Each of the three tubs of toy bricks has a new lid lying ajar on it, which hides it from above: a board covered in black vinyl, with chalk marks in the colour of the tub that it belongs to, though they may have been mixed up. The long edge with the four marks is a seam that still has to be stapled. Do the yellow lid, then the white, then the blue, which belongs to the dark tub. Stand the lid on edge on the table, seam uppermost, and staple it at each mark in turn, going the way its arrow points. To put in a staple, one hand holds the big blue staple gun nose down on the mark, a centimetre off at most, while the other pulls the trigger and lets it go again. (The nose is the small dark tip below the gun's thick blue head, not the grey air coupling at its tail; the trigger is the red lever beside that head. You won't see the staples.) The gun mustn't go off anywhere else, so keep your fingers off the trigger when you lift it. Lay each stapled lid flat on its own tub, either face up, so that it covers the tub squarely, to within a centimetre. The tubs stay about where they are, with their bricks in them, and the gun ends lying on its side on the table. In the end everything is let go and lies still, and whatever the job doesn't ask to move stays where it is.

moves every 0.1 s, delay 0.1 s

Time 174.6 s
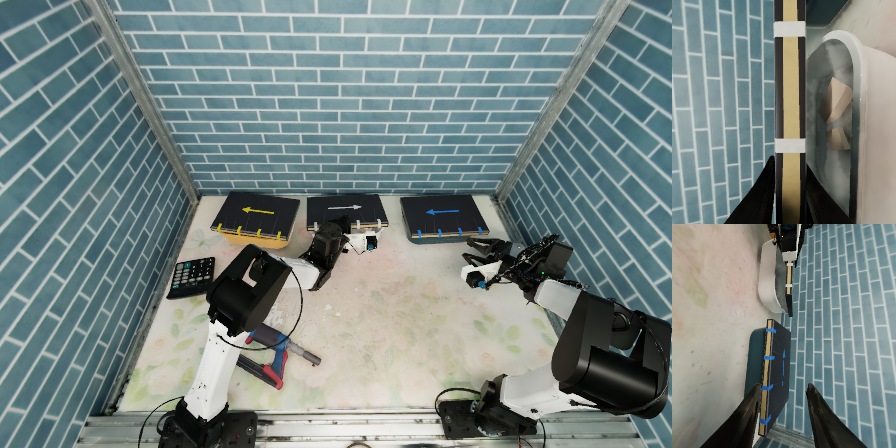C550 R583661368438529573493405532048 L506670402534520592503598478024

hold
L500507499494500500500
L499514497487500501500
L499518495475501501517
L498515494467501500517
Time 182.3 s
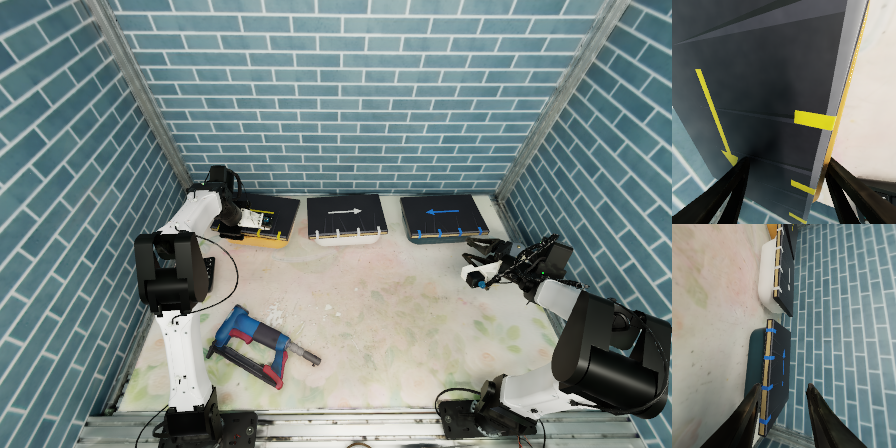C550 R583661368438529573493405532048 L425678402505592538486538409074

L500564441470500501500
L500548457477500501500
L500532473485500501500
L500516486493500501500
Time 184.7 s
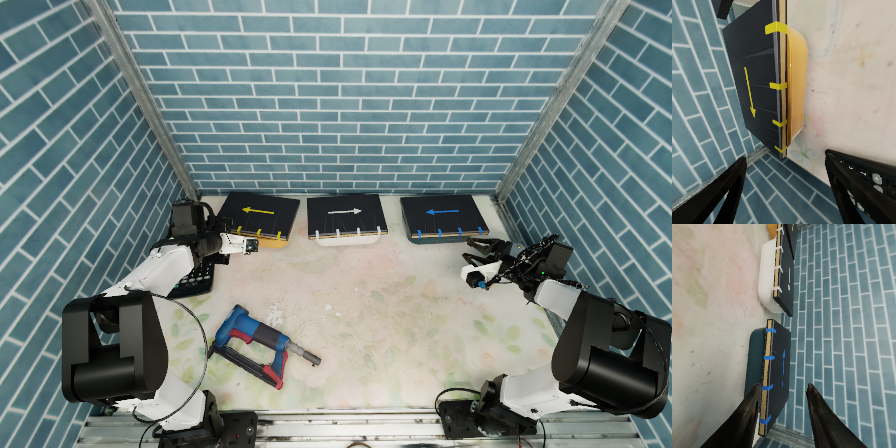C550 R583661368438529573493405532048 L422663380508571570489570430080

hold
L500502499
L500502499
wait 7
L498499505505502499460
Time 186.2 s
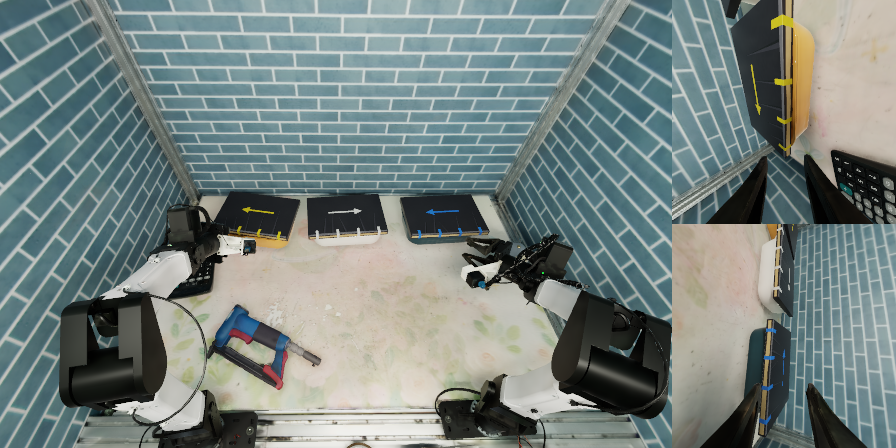C550 R583661368438529573493405532048 L419664381510564576489576436037

L478498523534512496500
L479498523535513496500
L480496521536513497500
L483494520535513498500
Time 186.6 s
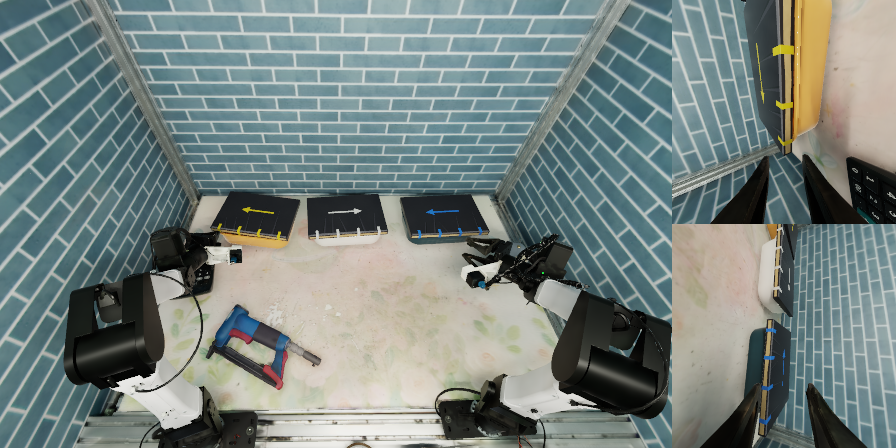C550 R583661368438529573493405532048 L410671384517544588492590457035

L484494519533512497500
L485496517530510497500
L485498516527509497500
L488495515522507499500
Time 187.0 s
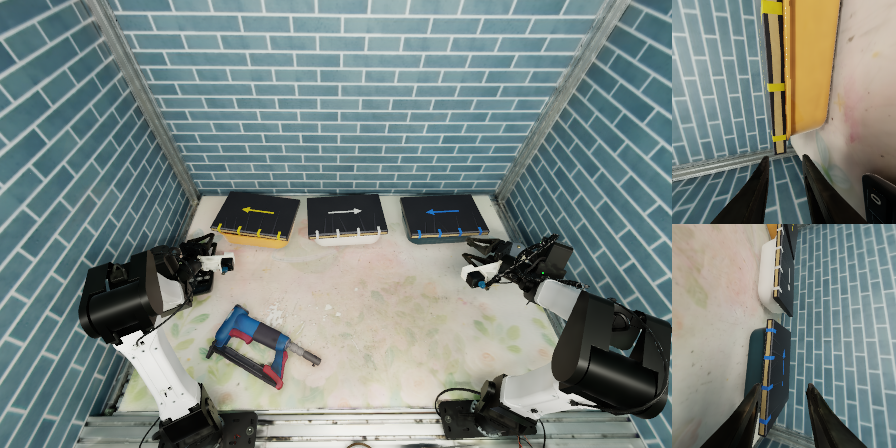C550 R583661368438529573493405532048 L403678389525521594496598480035

L491494511516505499500
L496491506511504500500
L498493503507503500500
L498497501504502500500
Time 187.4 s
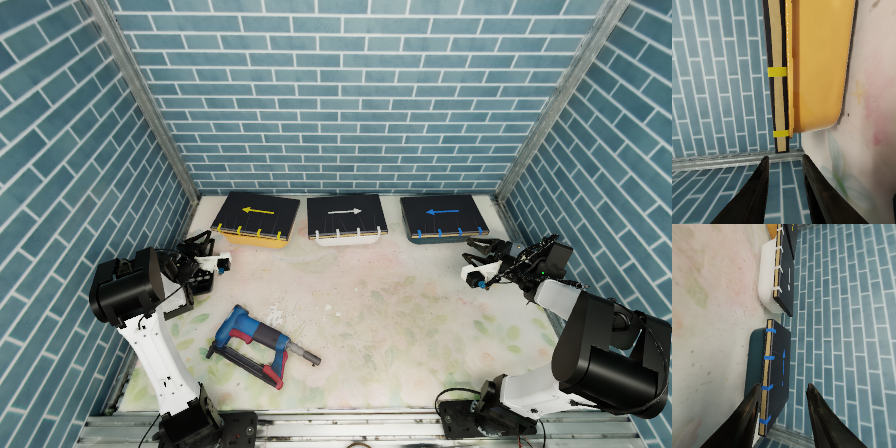C550 R583661368438529573493405532048 L401678392529507595496600494035

L498501501
L497503501
L497504501
L497504500
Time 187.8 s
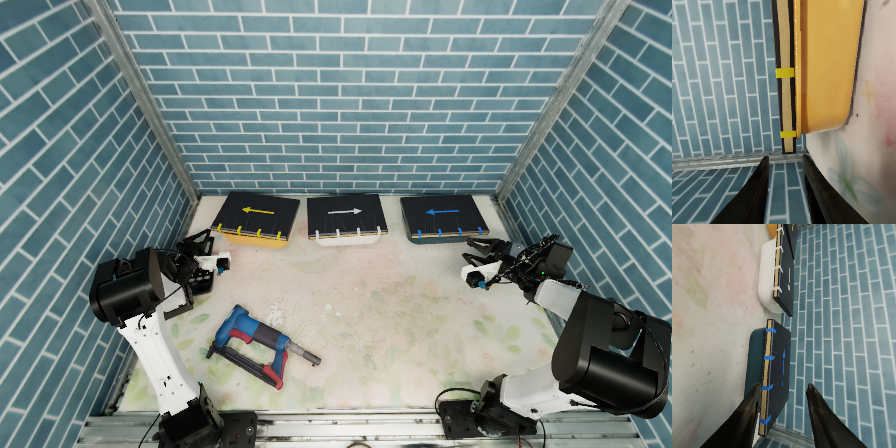C550 R583661368438529573493405532048 L401676392530505595496600497035

L499503500
hold
hold
hold
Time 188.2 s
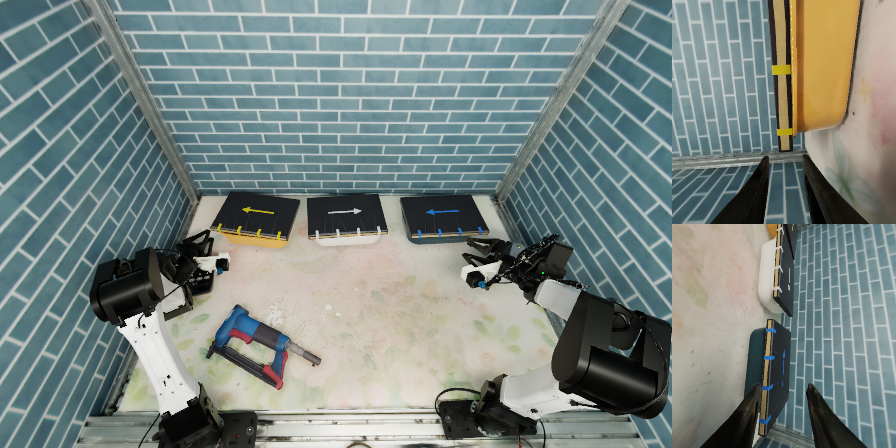C550 R583661368438529573493405532048 L400677392531504595496600497035

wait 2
L500502502
L499502504
L499501509
L499501513
L501501516
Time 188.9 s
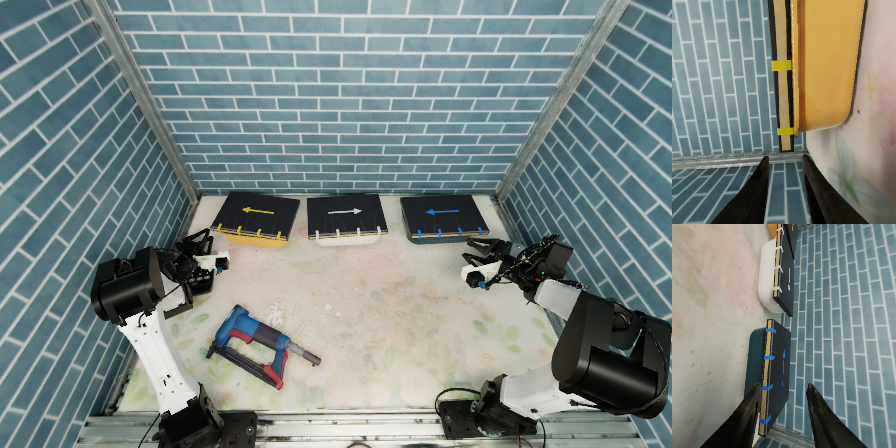C550 R583661368438529573493405532048 L399677394531503595496600498035

L501503516497499498500
L505505514497499498500
L507506513497500498500
L506507510497499498500
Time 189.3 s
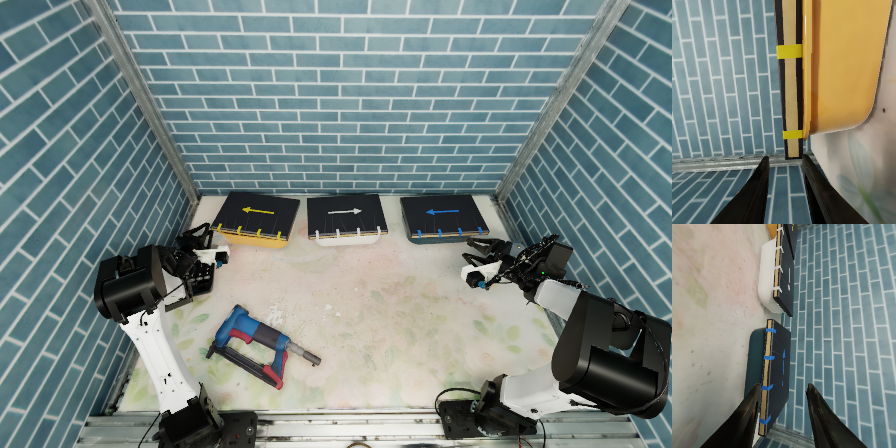C550 R583661368438529573493405532048 L399676398531502595495600499035

L504506508497499499500
L502505505497499499500
L502504504
L502504503
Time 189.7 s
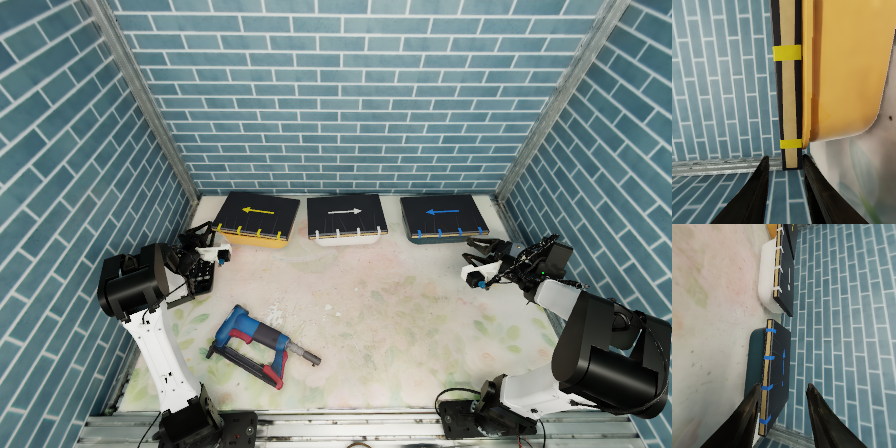C550 R583661368438529573493405532048 L400676400532503595496600498035

L502504502
L502504502499499500466
L502503502499499500466
L502501502500499500483
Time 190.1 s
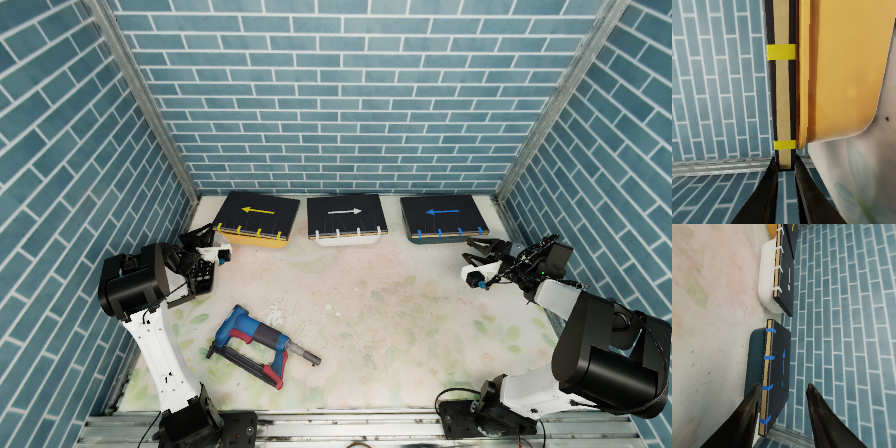C550 R583661368438529573493405532048 L400677400531504595497600497018

L502500501500499501483
L501500501500499501483
hold
L500500499
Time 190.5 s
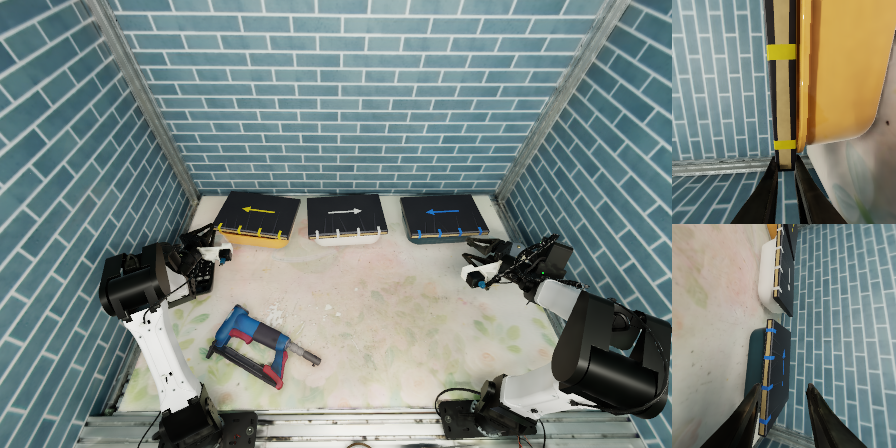C550 R583661368438529573493405532048 L400677400531504595498600496019

L500500498
L500500496
L500500494
L500500492
L500500490
L499500490
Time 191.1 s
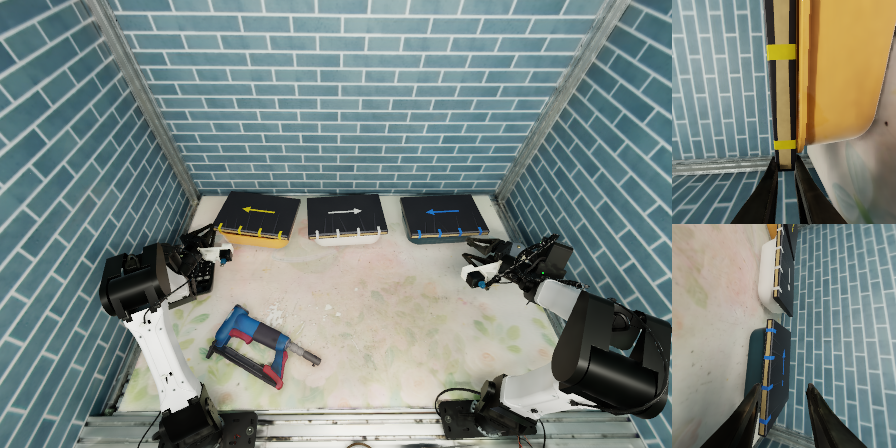C550 R583661368438529573493405532048 L401677400530504595498600497019

L499500491
L499500492
L499500493
L499500493
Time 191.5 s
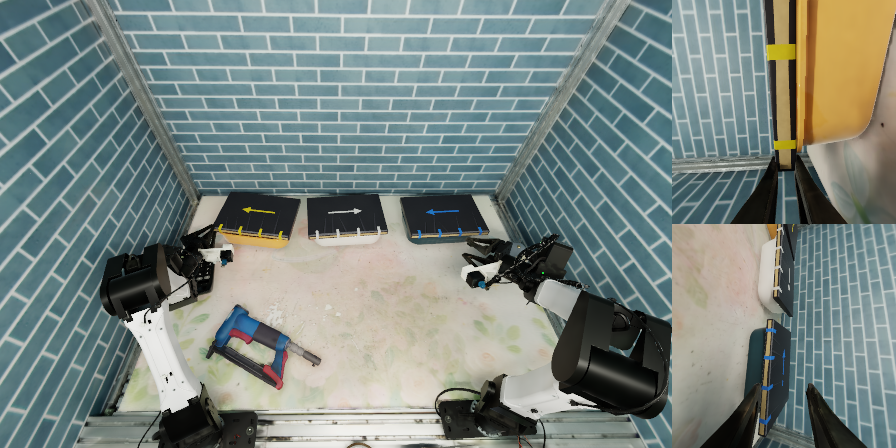C550 R583661368438529573493405532048 L401678399529503596498600497019

L499500494
L499500495
L499500496
L500500497
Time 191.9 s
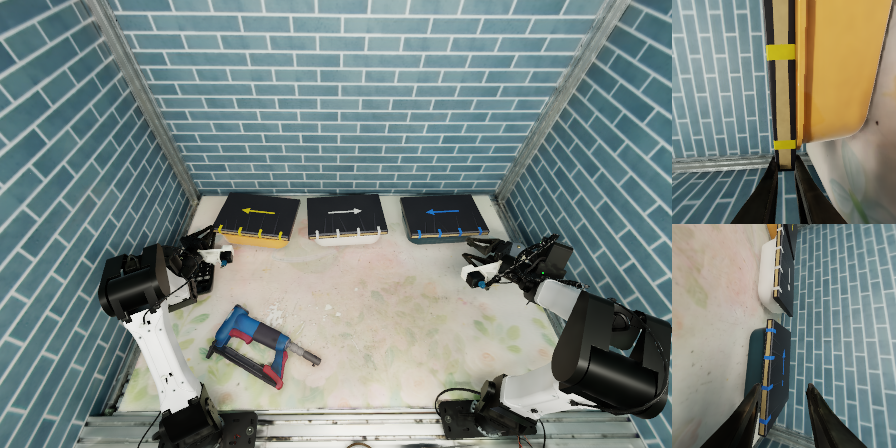C550 R583661368438529573493405532048 L401677398529504596497600497019

hold
hold
hold
hold
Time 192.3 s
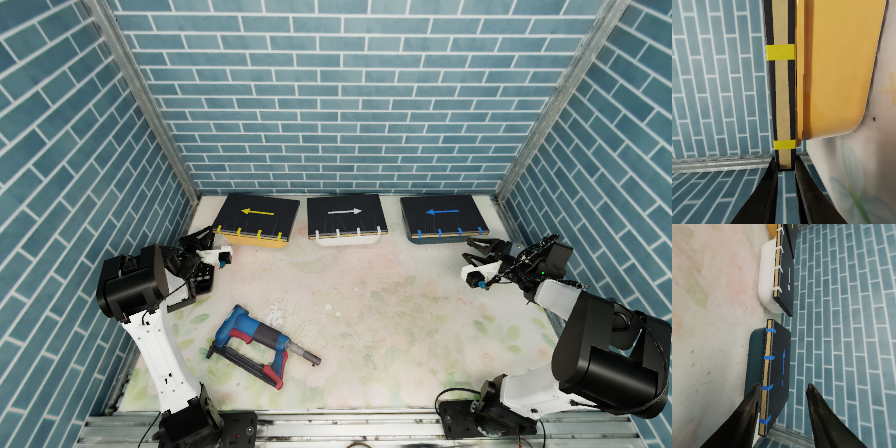C550 R583661368438529573493405532048 L400677397530504595497600496019

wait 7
L502500498
L501500497
L501500497
L501500498
hold
L501500500500501500521
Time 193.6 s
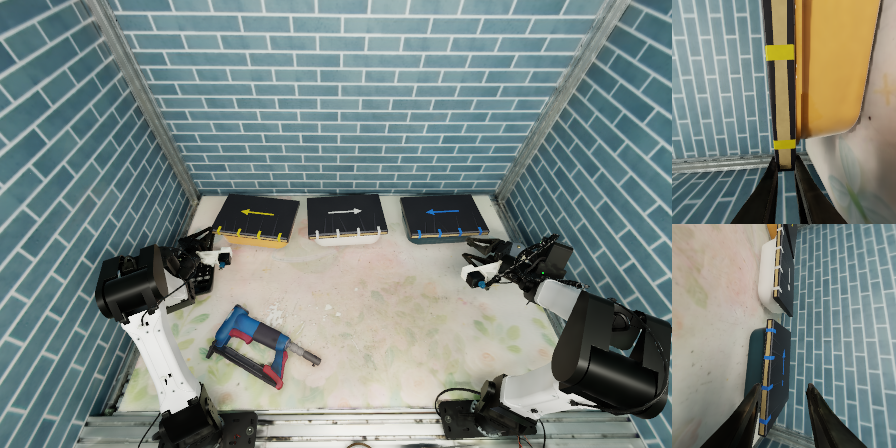C550 R583661368438529573493405532048 L400677397530505595497600496019

L501500500501501500521
L501499500501500499518
L496495503502497499500
L495494500502496499500
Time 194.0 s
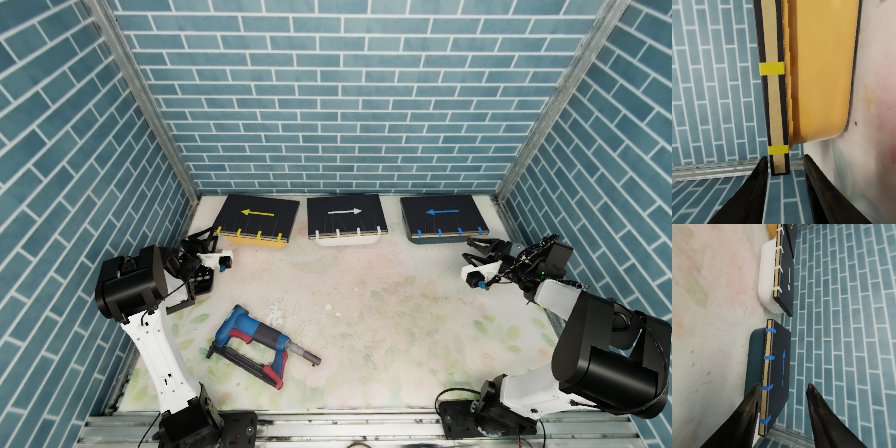C550 R583661368438529573493405532048 L402679395534506594495600495038

L495493496503496499500
L496496486500496499500
L496496479498495498500
L498492475490493499511
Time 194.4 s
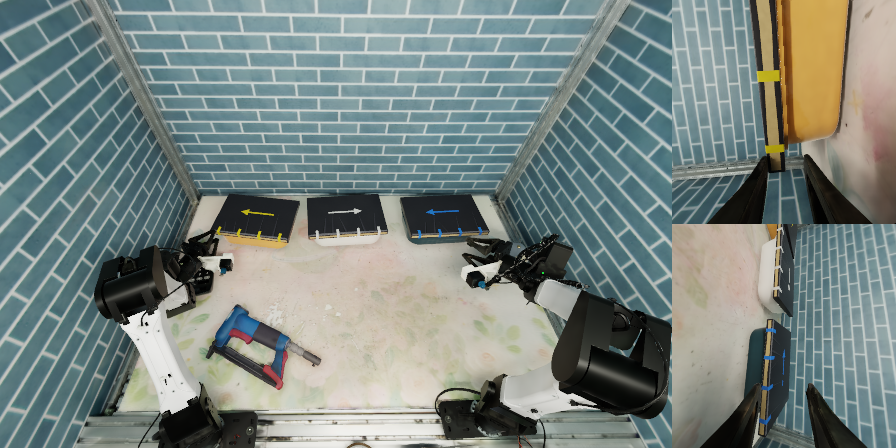C550 R583661368438529573493405532048 L403680392533507594496600494038

L501489475484491499511
L505480477478489501506
L507478478475488502500
L510482478473489502500
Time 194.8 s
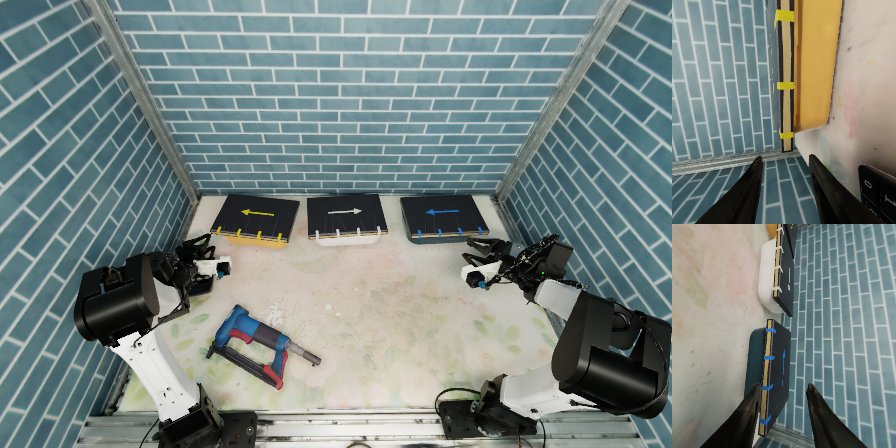C550 R583661368438529573493405532048 L404673384527520594497598480048

L512490477471489501500
L509497482476491500500
L505497489483492500500
L499500496489494500500
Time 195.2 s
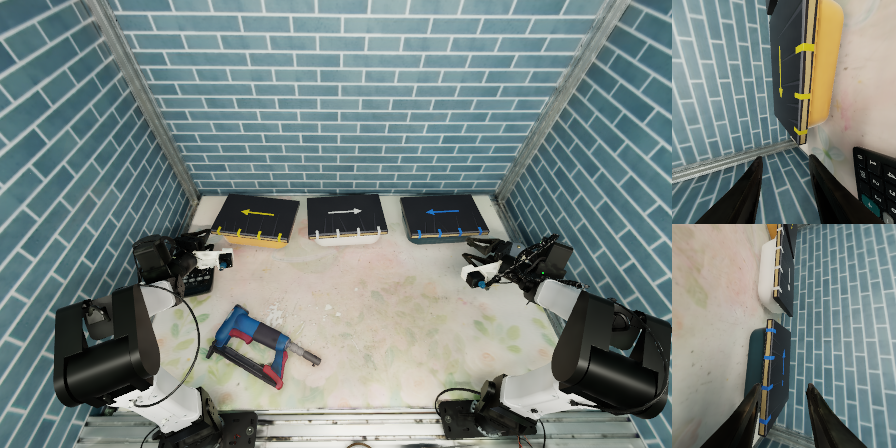C550 R583661368438529573493405532048 L409663378520538590495593463048

L497501499493496500500
L497498502497497501500
L497494504500497502500
L497491506502498502500
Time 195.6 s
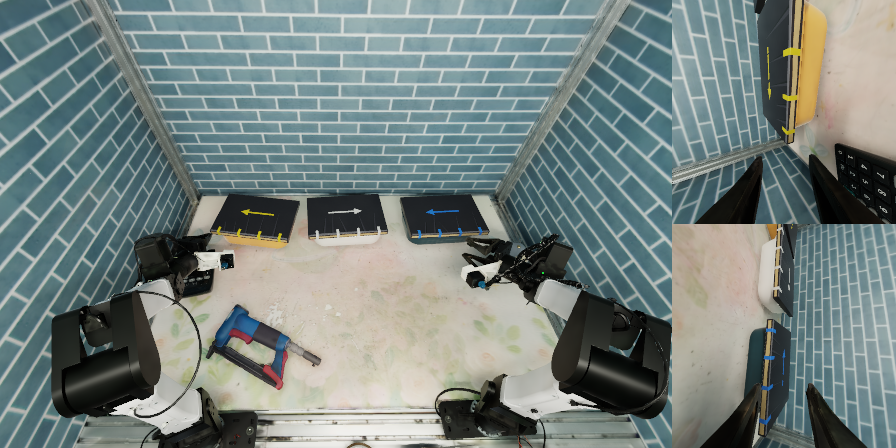C550 R583661368438529573493405532048 L409665376519546587498589454048

L497490506502498502500
L498490506502498502500
L498492504
L499495502
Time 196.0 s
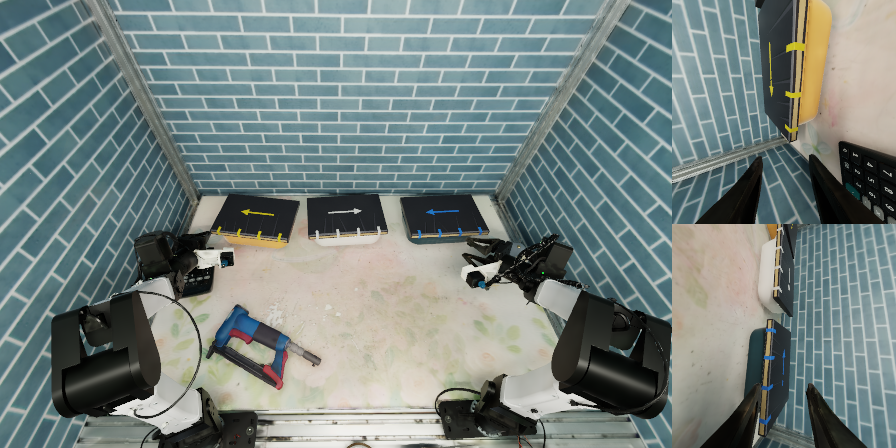C550 R583661368438529573493405532048 L408664377517545588497589455048

L499498501
hold
hold
hold
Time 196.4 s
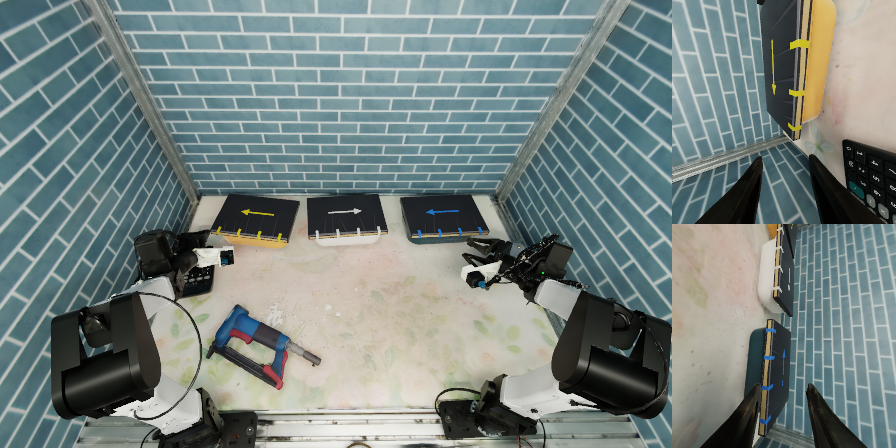C550 R583661368438529573493405532048 L408663378516545588496589455048

hold
hold
hold
hold
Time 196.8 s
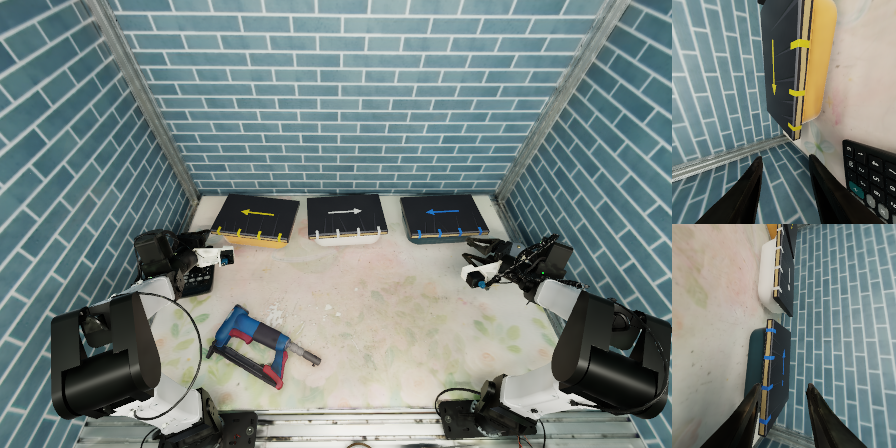C550 R583661368438529573493405532048 L408663378516545588497589455048

hold
hold
hold
hold
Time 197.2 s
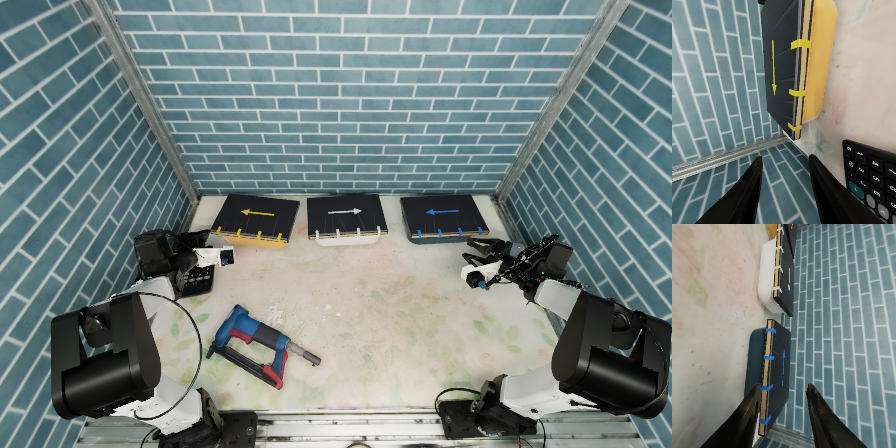C550 R583661368438529573493405532048 L408663378516545588497589455048

hold
hold
hold
hold
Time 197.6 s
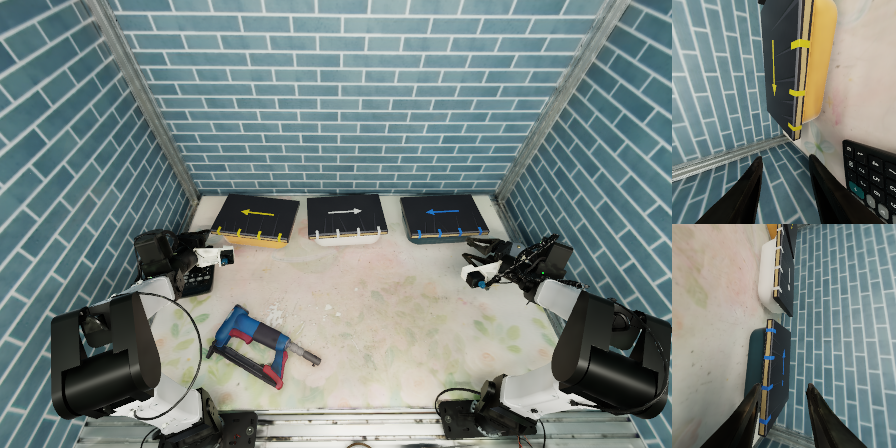C550 R583661368438529573493405532048 L408663378516545588497589455048

done
